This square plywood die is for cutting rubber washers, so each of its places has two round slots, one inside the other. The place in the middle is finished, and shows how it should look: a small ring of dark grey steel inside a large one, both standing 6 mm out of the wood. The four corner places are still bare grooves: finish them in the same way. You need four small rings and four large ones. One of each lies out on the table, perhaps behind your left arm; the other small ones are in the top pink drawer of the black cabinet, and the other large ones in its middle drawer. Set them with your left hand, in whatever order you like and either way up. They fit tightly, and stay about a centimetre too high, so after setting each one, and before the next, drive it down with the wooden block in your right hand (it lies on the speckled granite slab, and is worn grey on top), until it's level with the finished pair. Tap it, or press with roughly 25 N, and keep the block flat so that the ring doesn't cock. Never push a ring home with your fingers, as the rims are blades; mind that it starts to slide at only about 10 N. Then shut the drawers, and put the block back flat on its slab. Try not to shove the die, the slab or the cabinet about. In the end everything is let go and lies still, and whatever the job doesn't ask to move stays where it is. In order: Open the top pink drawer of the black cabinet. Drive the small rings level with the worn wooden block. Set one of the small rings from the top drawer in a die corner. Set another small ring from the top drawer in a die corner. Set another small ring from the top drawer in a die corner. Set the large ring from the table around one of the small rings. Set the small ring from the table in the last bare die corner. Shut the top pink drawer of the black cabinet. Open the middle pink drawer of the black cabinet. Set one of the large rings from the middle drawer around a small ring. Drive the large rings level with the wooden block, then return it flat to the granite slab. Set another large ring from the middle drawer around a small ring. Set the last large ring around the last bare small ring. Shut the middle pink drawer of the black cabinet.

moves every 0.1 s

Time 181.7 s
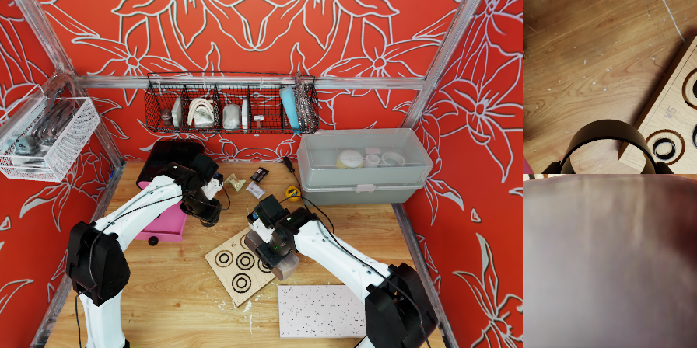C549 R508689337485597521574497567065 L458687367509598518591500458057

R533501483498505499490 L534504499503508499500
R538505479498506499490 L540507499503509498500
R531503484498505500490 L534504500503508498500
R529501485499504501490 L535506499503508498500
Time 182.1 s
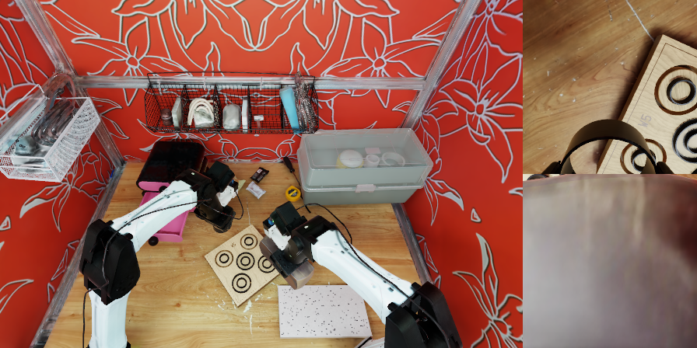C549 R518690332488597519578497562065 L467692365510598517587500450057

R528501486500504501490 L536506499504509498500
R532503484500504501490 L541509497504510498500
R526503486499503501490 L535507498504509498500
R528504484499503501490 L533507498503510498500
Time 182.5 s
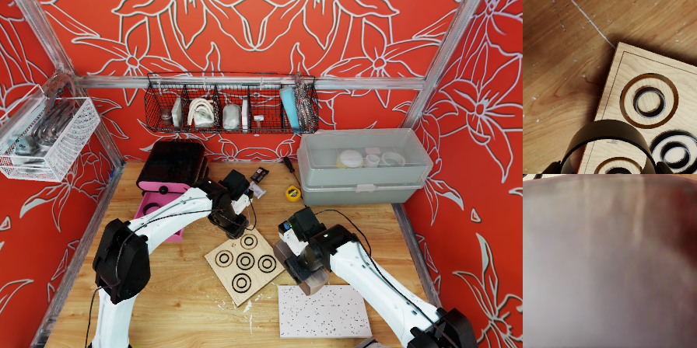C549 R528689328489597522582497558065 L477697362512598516582500442057

R529505483498503501490 L530506500503509497500
R531506481498504501490 L529506500503510497500
R523505485497502500490 L523502501503507497500
R518506487497501501490 L521503501503505497500
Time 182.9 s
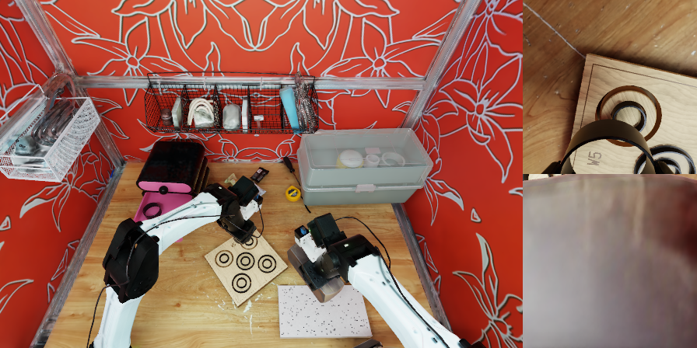C549 R537689323490597523585496553065 L483702361513598516577500436057

R515507488497500501490 L517504501503503497500
R515508488497501502490 L515507502503502498500
R511507490 L512507501
R504506492497499501490 L508509499
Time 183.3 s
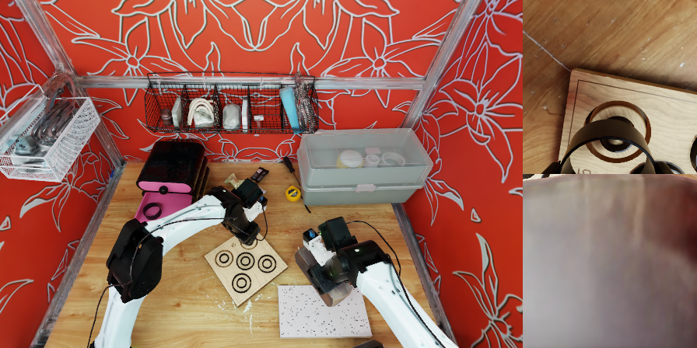C549 R542689321491597523586496551065 L486704362515597518576500435057

R499506495497498502490 L506509499
R498507496497498502490 L504509499
R498507496497499502490 L505509500
R498507496497499502490 L505509499
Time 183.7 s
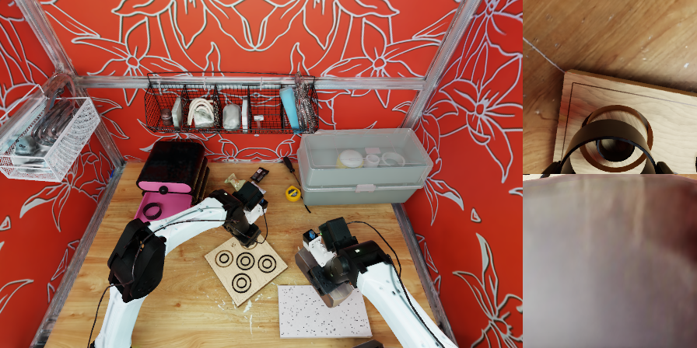C549 R542690320490597522585497552065 L486707361515597517576500435057

R499506497 L505509500
R499503499 L505506499
R499501501 L505503499
L505501499
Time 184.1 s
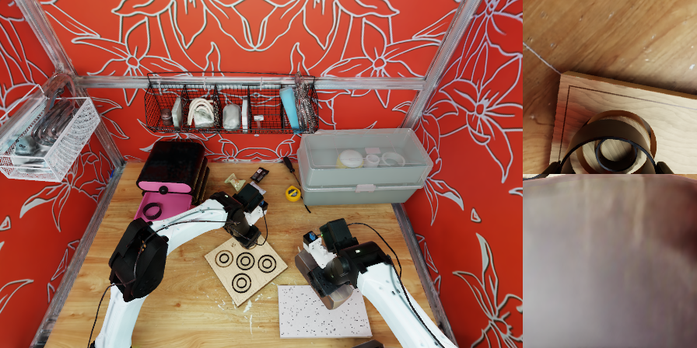C549 R542690319489597520585499553065 L486709361515597518576500435057

L505500499
L504500499
L504500498
L504500499
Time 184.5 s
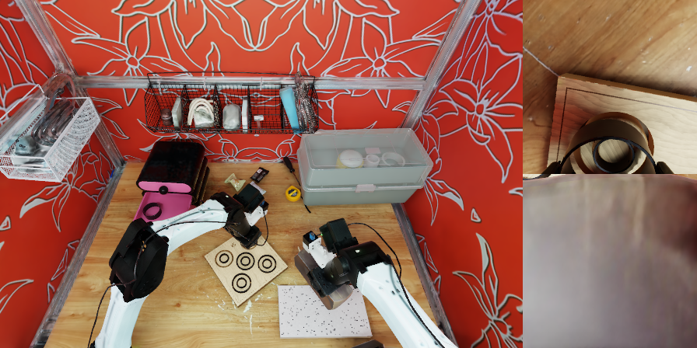C549 R542691319488597520585499553065 L487709361515597518575500434057

L502500499
hold
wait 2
L501500501
L501502500
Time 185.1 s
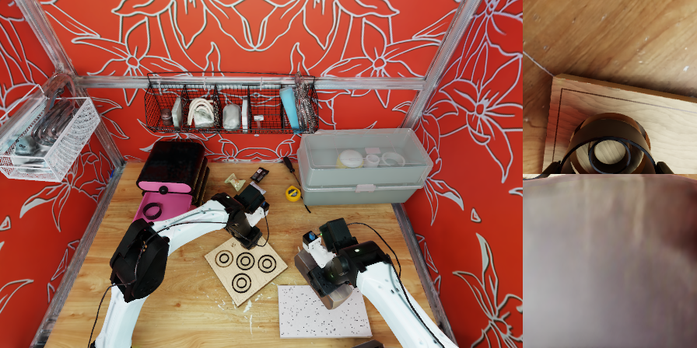C549 R542691320488597520585499553065 L488709361515597518575500434057

L501502500
L501503500
L500504499
L500504499
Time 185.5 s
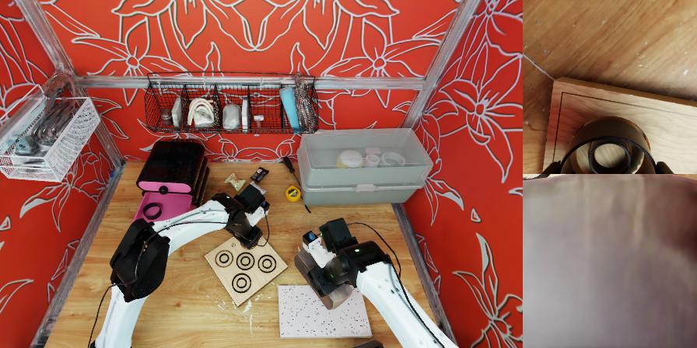C549 R542691320488597520585499553065 L488709361516597518576500434057

L499504499
L499503499
L499503498
L499502498
L499502499
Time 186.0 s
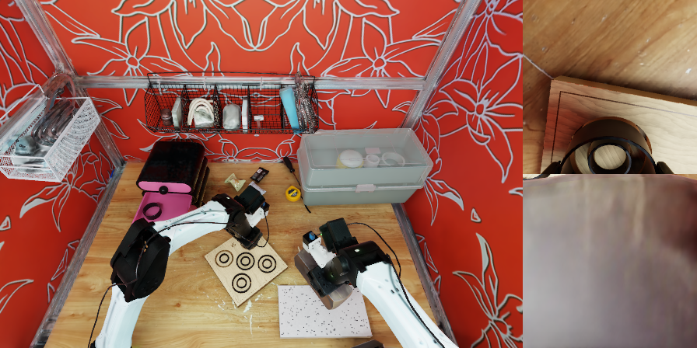C549 R542691320488597520585499553065 L488710361515597518576500434057

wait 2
L500502499
L500504499
L500505498499500501500
L500505499
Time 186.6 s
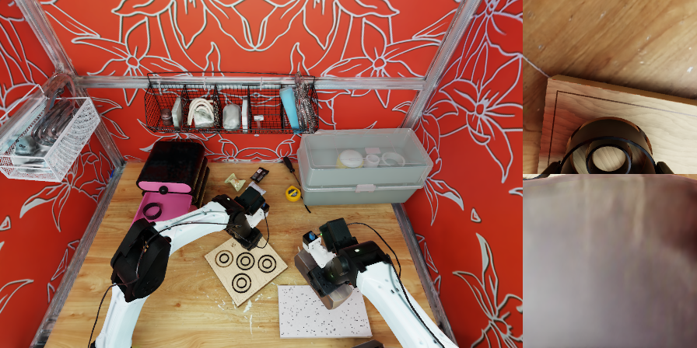C549 R542691320488597520585499553065 L488711361515597518575500434057

L500504499
L499502499
L499502499
L499502499
L499502499
L499502499
L499502499
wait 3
L496506498498500502500
L494512496497499503500
L495511496497500502500
L497510496
L497509496498500502514
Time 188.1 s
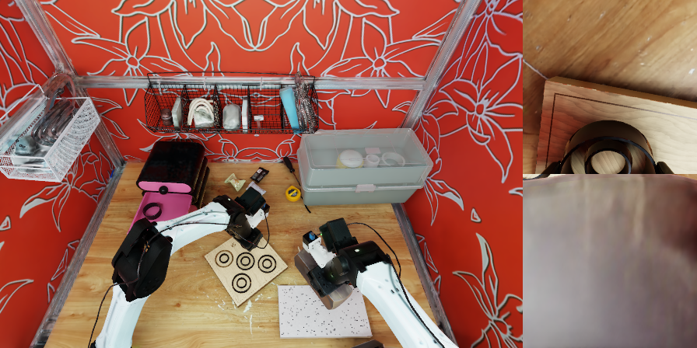C549 R541691320488597520585499553065 L488712361515597517576500435060

L496509496498500502510
L497508496498500501506
L497503497
L497503497
L497503497
L499488499500500500500
L500474501501500499500
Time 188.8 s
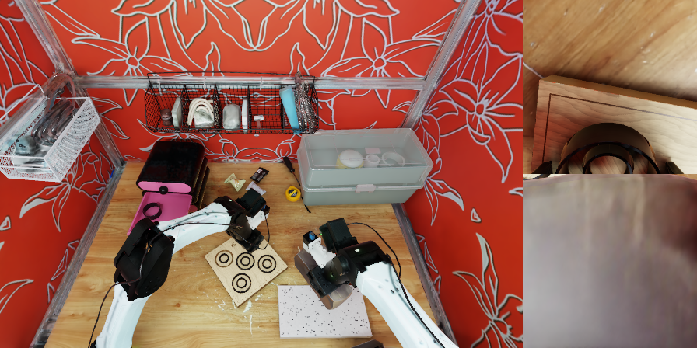C549 R541691320488597520585499553065 L487713360513598516576500435068

L500474501
R490499507 L498462503503499497500
R480498514500498500490 L493453503503499497500
R481499513 L493455502503499497500
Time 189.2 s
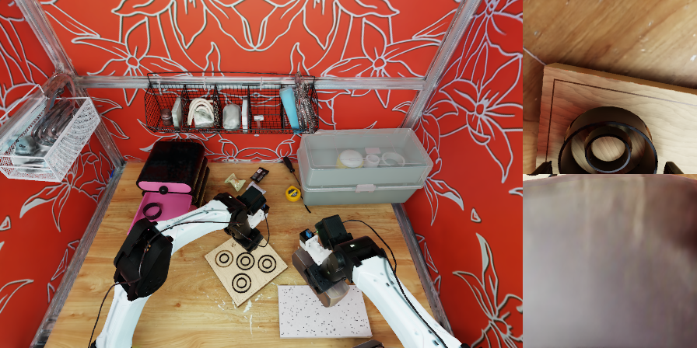C549 R539691322489598518584500554065 L487710359511598514576500435068

R476498518502498500490 L483450504506497495500
R473496521502498500490 L471451505508496494500
R467496525502498499490 L459453505509494494500
R463496528503498500490 L456457506510494494460
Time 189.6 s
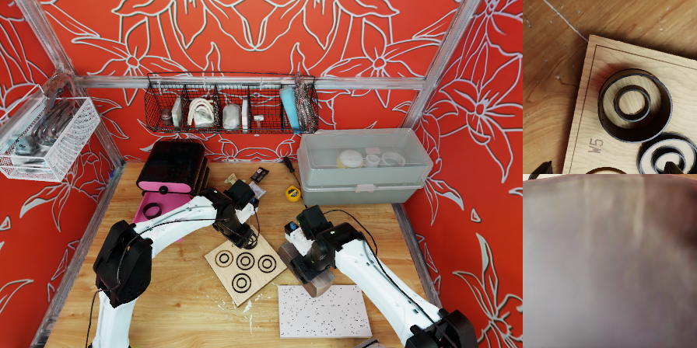C549 R529690328488598517582500558065 L477701359512598517579500439059

R464495529504498500490 L459459508511495493460
R466495528503498499490 L461461508511496493473
R467495528503498498490 L461462509511496493493
R467495527503498498490 L461463510512496494500
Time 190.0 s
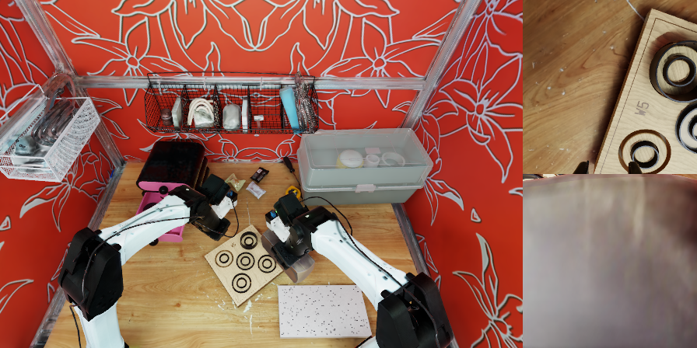C549 R517689338487598517579500561065 L463694360513597522584501445023

R467495525502498499490 L461464509512496494500
R467495524502498499490 L461465510512496494500
R468494523502498498490 L460467512512496494500
R469494521501497498490 L459469513512496494500
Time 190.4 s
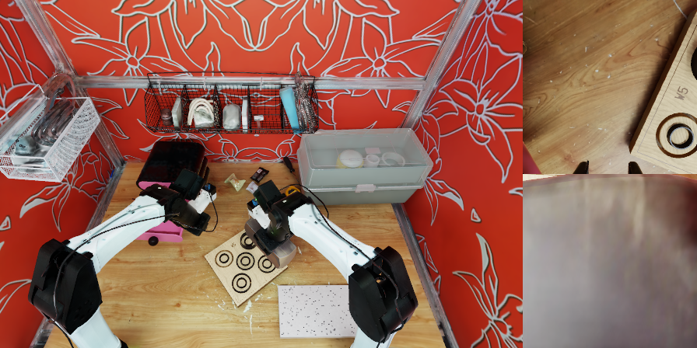C549 R505689348486597518577500564065 L449689362514595529588502452023

R469494520501497497490 L460472515512497494500
R470494520501497497490 L460474517512497494500
R470494519501497497490 L461474518513497494500
R476495515500497497490 L462476520513497495500
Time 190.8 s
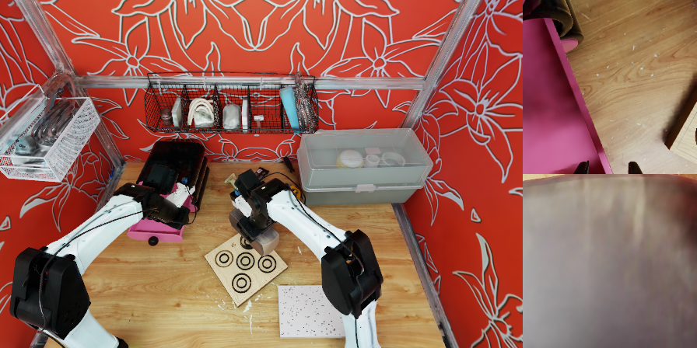C549 R493688357485597517574499568065 L435686366515593534592500460023

R482495510500498497490 L463477522514497495500
R487495506500498497490 L464478524514498495500
R494500501500498497490 L463480525514497495500
R498504498500499497490 L463481526514497495500
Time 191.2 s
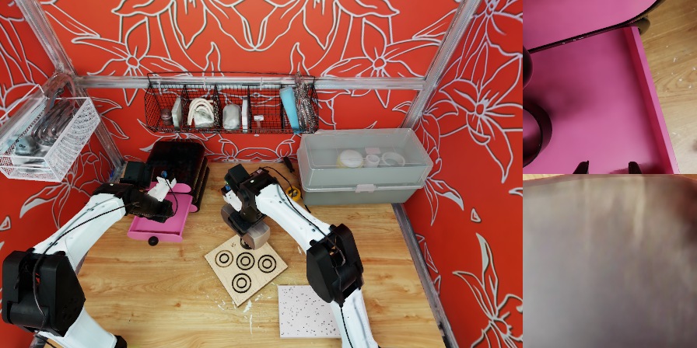C549 R487689361485597517573499569065 L422685372515590541594499467023

R501506496 L466483525514498496500
R501504496 L473489523513499497500
R501501496 L479496520511500498500
R501500496 L489497515509501498500
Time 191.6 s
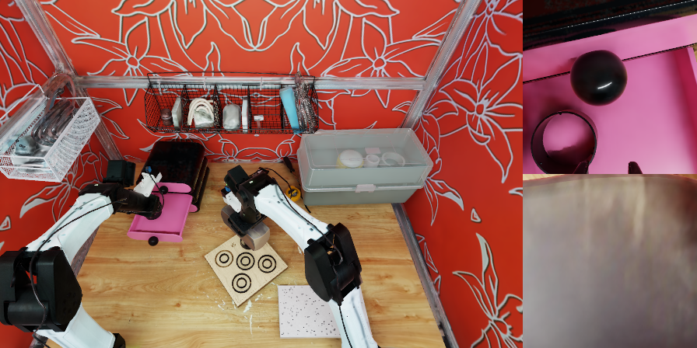C549 R487691361486598516573500569065 L413685377516587547596498472023

R501499496 L493501512508502499500
R501499496 L495501510508502499500
R501499496 L494502510507502499500
R502499496 L494499509507502500500
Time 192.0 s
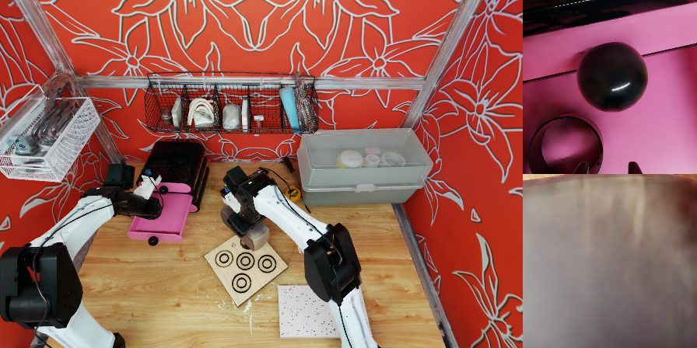C549 R487691361486598516572499569065 L412689378516586548596497472023

R502499497 L495497509507502500500
R503497498 L497496507507502500500
R503494500 L498498507507501500500
R502493501 L497499507506501500500
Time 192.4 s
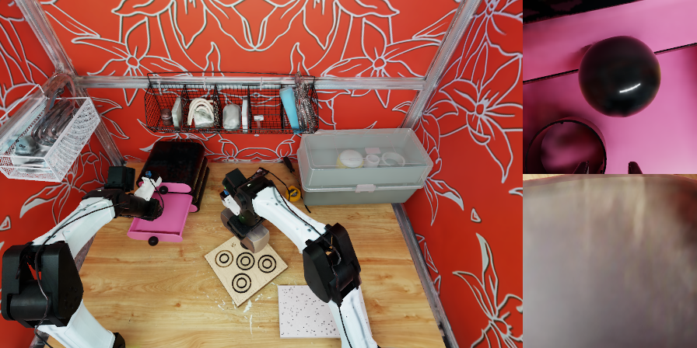C549 R487693360488598515572498570065 L411691378516586548596498471023

R501493501 L497500507506501500500
R501493500 L497497507506501500500
R501493500 L497495506506501500500
R501493500 L497492507506501500500
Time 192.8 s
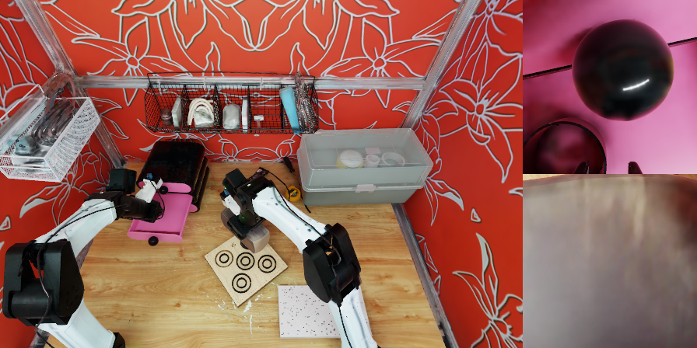C549 R487693360488598515572498570065 L411693378516586548596498471023

R501493500 L497491507506501500500
R500494500 L497491506506501500500
R500496500 L497491506506501500500
L498491505505501500500
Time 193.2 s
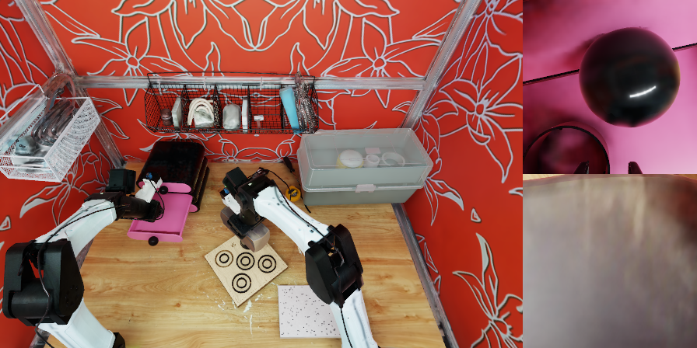C549 R487691360487598517572498569065 L411693379517585550596498471023

L499491503504501500500
L500492502503501500500
L500493501
L500494500
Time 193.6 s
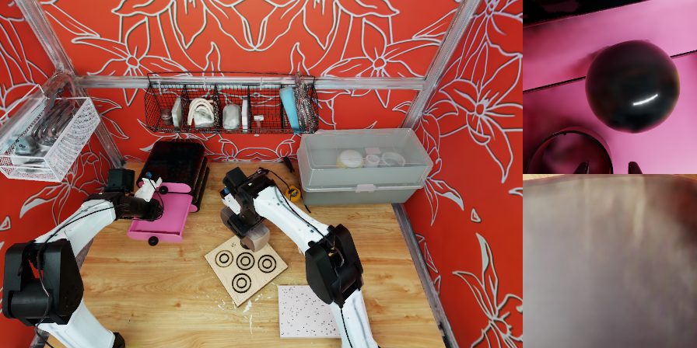C549 R487691360487598517572498569065 L411692380517584551595499470023

L500494500
L500495499
L500498499
hold
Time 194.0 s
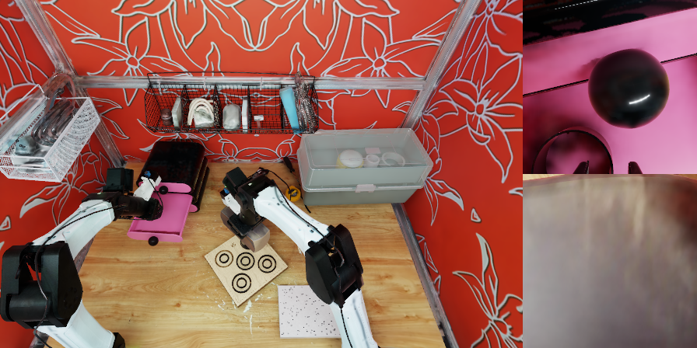C549 R487691360487598517572498569065 L411691380517583553595499470023

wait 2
L500506500
L500509500
L500512500
L500510501
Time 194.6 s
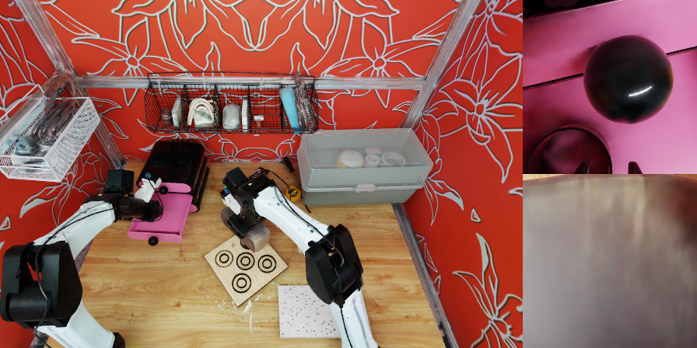C549 R487691359487598516572498569065 L411692379517584552595499470023

L500510502
L500511503
L500513503
L500513503
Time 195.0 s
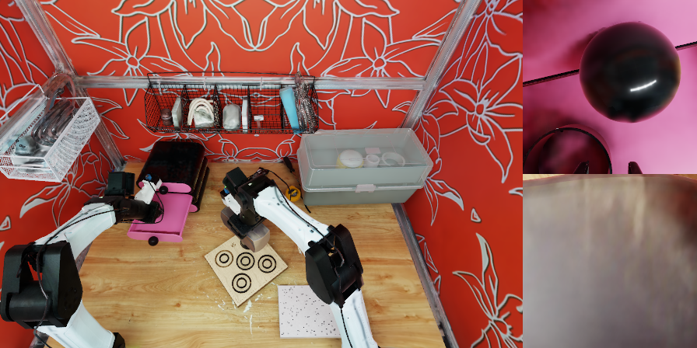C549 R487691359487598516572498569065 L411694379517583553595499470023

L500511503
L500510503
L500510502
L500510501
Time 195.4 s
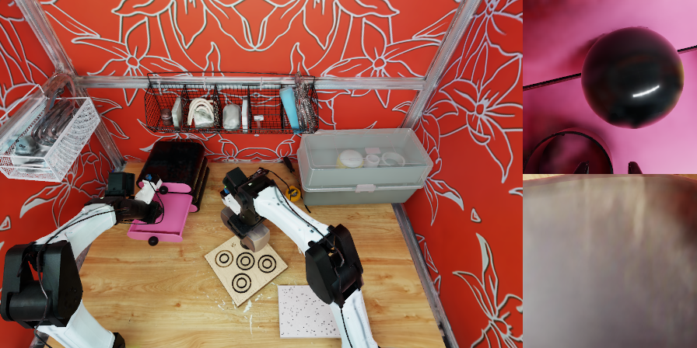C549 R487691359487598516572498569065 L411694380517583554595500470023

L500510500
L500508500
L500504500
hold
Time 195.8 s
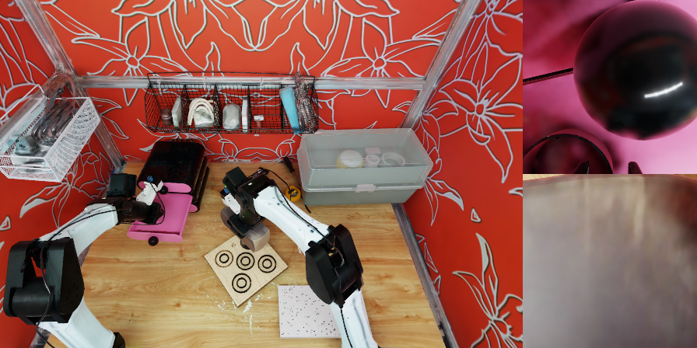C549 R487690360487598517572498569065 L411697380517584552595499470023

hold
hold
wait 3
R500517500 L500499500500500500478
R500532500 L500499500500500500478
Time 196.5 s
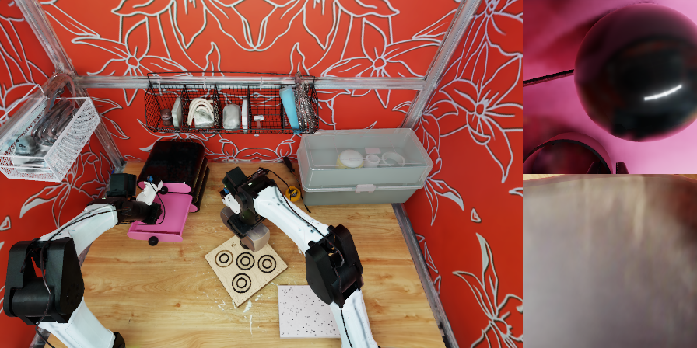C549 R487691360486598517572498569065 L411697380517583552595499470006

R500546500 L500500500500500500493
R502544498
R505542494496500497490
R507543492494500495490
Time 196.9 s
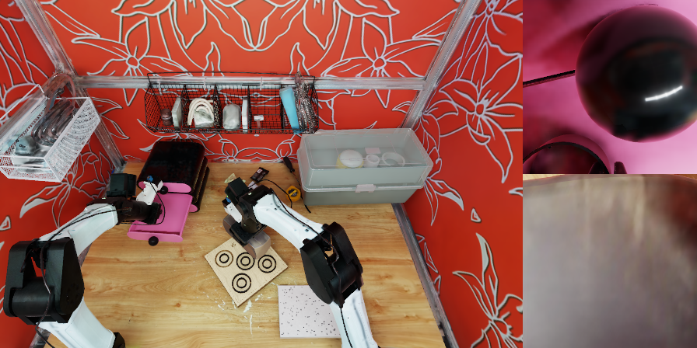C549 R488701359488598515572498569065 L411696380517583552595499470005

R510550488492500493490
R512548486491500492490
R514553483488500490490 L500488499
R517553479486500488490 L500476499
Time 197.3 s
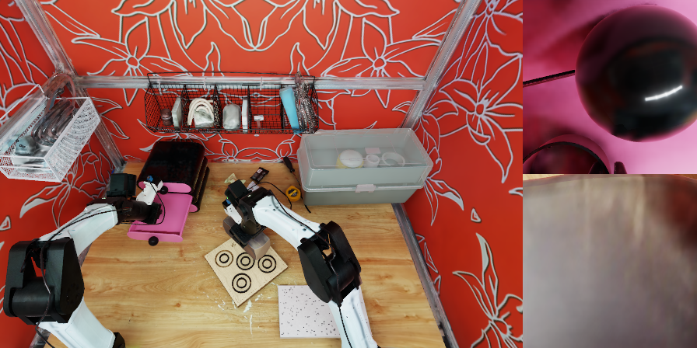C549 R488704359488598515572498569065 L411696380517584552595499470005

R518553479487500489490 L500462500
R519553478489500490490 L500448502
R519553478489500491490 L500451501
R513538485493500494490 L512451487502502500496
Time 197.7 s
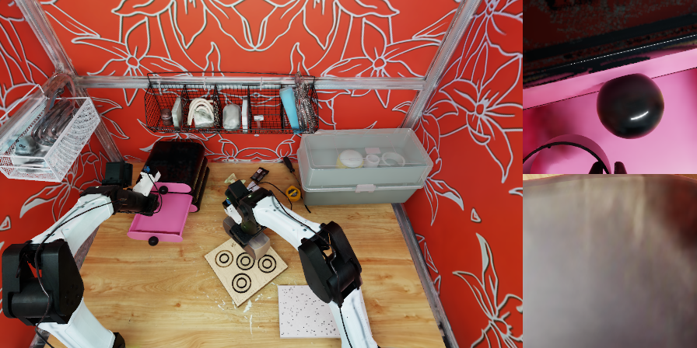C549 R488704359487598516572498569065 L411686381517584551595499470005

R507523492496500497490 L523452474501505500496
R504512495498500498490 L532461467501507500496
R501502499499500499490 L538469467503508500496
R498491502501500501490 L537480467502507500496
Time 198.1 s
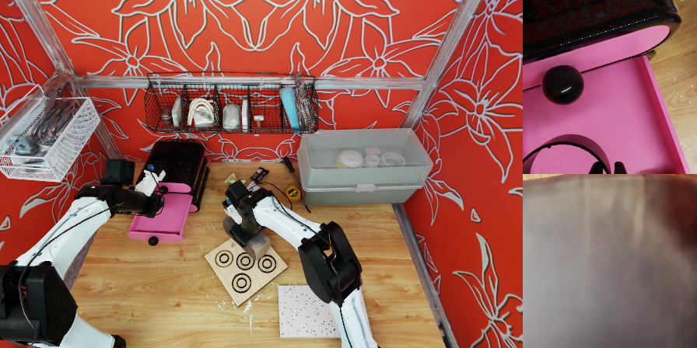C549 R488703359487598516572498569065 L420677373522583551593499462005

R498491502 L523492474500504500496
R499483502 L521496475499503500496
R500477500 L524495474500504500496
R502471498 L530493469501505501496
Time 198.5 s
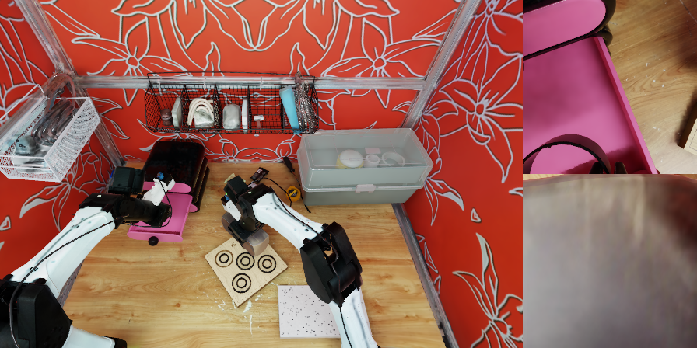C549 R487698360486598517572498569065 L429678365525584548590498456005

R502477497 L524490476503504500496
R513482489 L523491477503504500496
R524486481499502499490 L523494477502504500496
R533484473499503499490 L530496473502505500496
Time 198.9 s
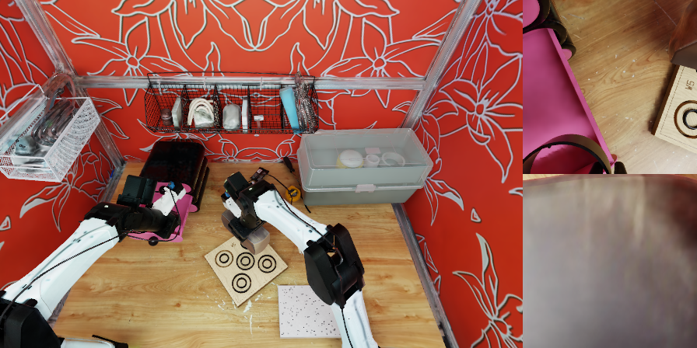C549 R488695358487598516572498569065 L438677357528584546586498450005

R528482478 L524493480502504500496
R529483481501503501490 L523495482503503500496
R530488481502504502490 L526498483503503500496
R537497475501504501490 L532501479503505500496
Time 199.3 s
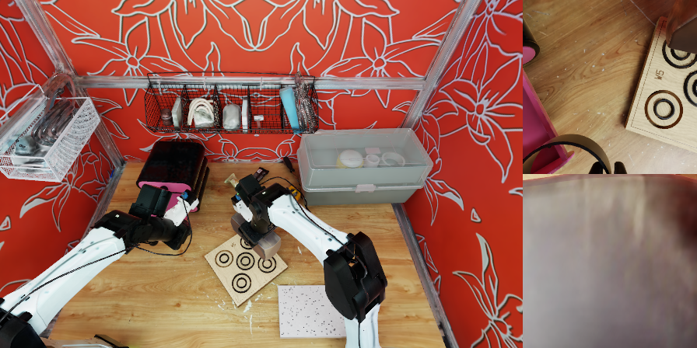C549 R497690352487598517574498567065 L447679349531585542582499443005

R530500479500503500490 L525497486504504499496
R528500480500503500490 L524498492505502498496
R527500481502503502490 L527502495505501498496
R533501476502504502490 L535507493505502498496
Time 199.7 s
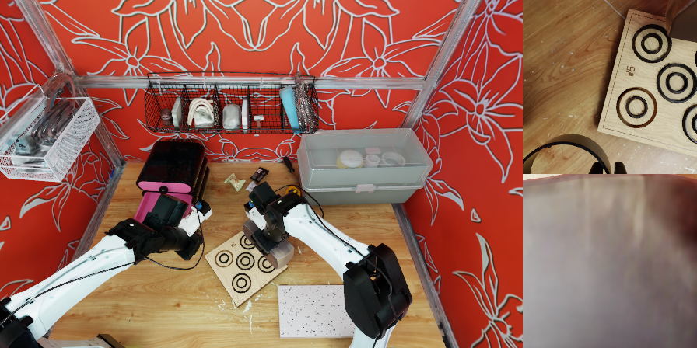C549 R506690345488598518577497564065 L456682344533585540578499438005

R527500480501503501490 L527504496505501498496
R527501480500503501490 L525510502504500498496
R527503480501503501490 L526516505504501498496
R534507475500503501490 L532522505504502499496
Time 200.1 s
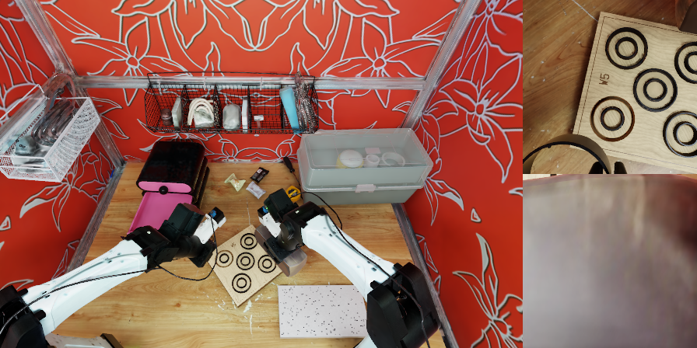C549 R515689339488597520580497560065 L465688342535585539576499435005

R527507478 L526515503503502499496
R527507479499502500490 L520517505504500498496
R527508478499501501490 L517521507505499497496
R532510472499501501490 L518531506505499498496
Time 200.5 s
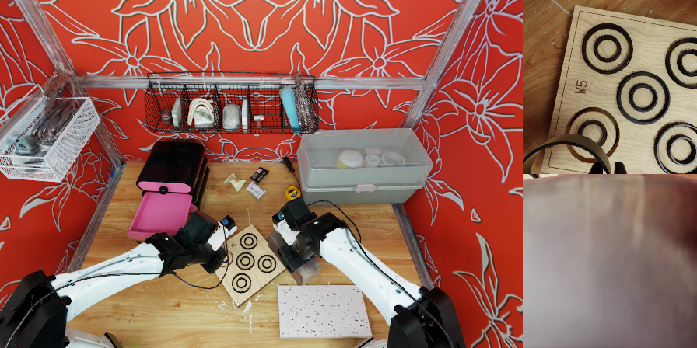C549 R524688333488597521583498556065 L470697341536586537574499433005

R535509471498502500490 L515531505504500498496
R531509473 L511522507505499497496
R525511476497500500490 L508511510506498496496
R519513479497499500490 L508506510506498496496
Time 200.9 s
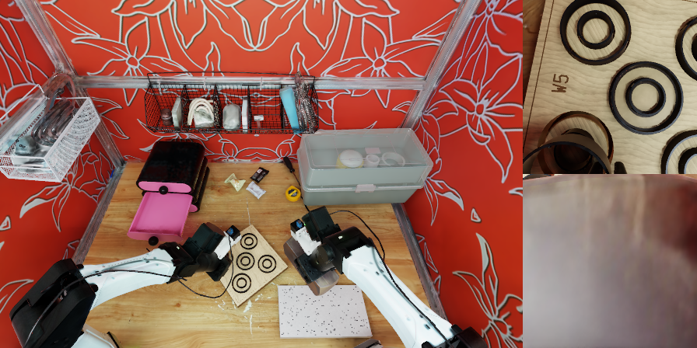C549 R535687327490597524585496552065 L472707340536586537573499432005

R515514481496498500490 L507505508505499497496
R508513486496497501490 L505503506504499498496
R506513488496498501490 L504500505504499498496
R505513488496498501490 L504497504504499498496
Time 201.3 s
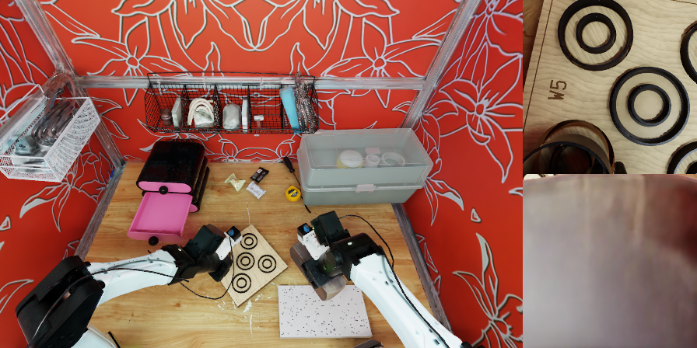C549 R538688324490597524586496552065 L473709341537585538573499432005

R505513488496498501490 L503497504503499499496
R506513487496498501490 L503497503
R507513487496498501490 L503497503
R507513487496498501490 L503497502
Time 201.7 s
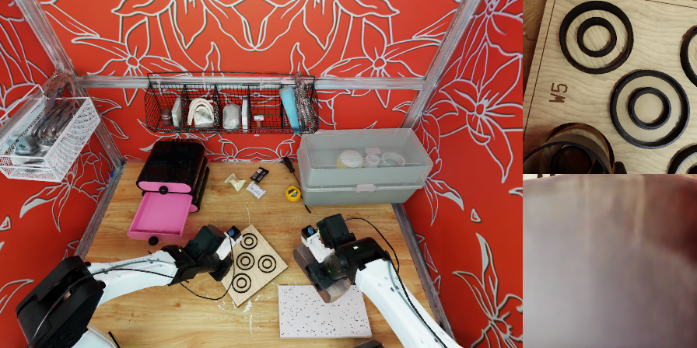C549 R541687323490596525586496551065 L473709342537584540574499432005

R504513488495498501490 L502497502
R501514490495498501490 L501498502
R498514492495497501490
R498514492496497501490
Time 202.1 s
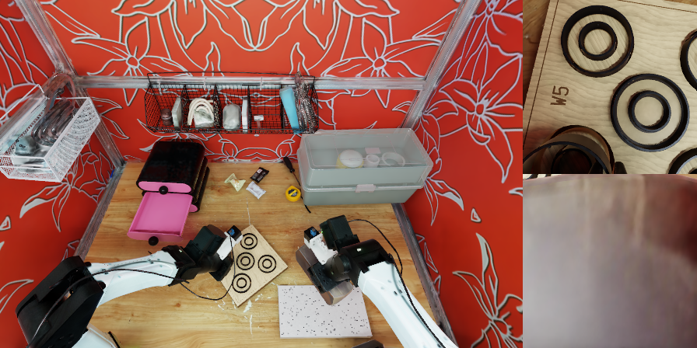C549 R542687322490597524586496550065 L474709342537584541574500433005

R498513493496497501490
R498513493496498501490
R498511495496498501490
R498507498
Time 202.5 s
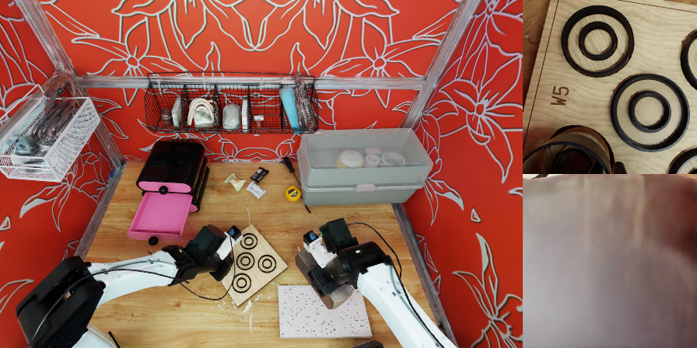C549 R542690319489597521585498552065 L474709342537584541574500433005

R498503501
R499503501
R499503501
R500502500
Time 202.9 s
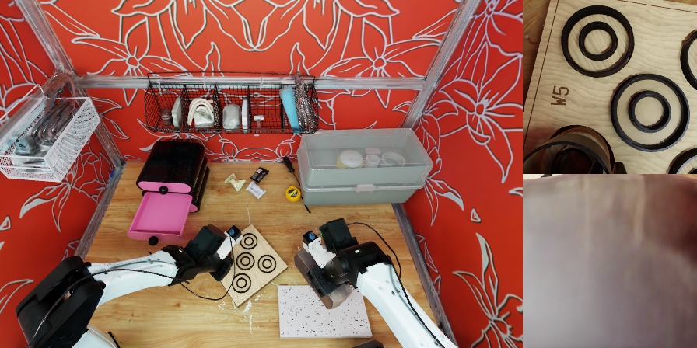C549 R541690320489597521585499553065 L474709342537584541574500433005

hold
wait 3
L502500501501500499496
L503502502
L503503502
